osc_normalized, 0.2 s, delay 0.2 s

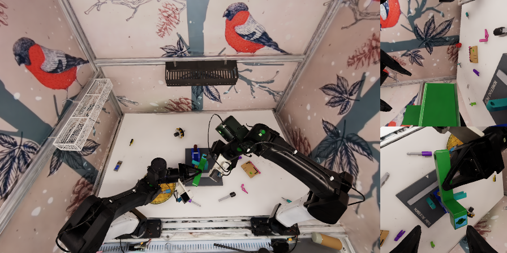R 200 -30 274, 12 45 -88, 45 77 45, 53. L 185 31 196, 15 -98 -11, 4 12 -99, 18. Camera -119 63 883, 64 0 -77, -2 -100 -1

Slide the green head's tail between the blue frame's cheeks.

[0.004, -0.004, -0.019, -0.018, -0.011, 0.013, -0.20, -0.015, -0.036, -0.011, 0.010, -0.036, -0.014, 0.99]
